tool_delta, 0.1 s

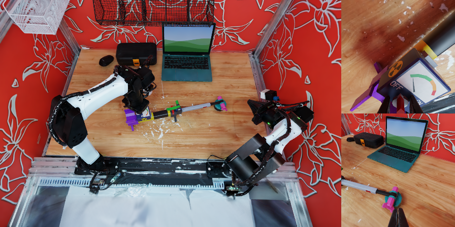R 348 667 397, -48 29 83, 87 0 50, 0. L -146 746 397, -1 100 -1, 85 1 -53, 26. Camera 869, 1 89 46, 100 -1 0

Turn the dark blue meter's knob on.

L495500498500501500499
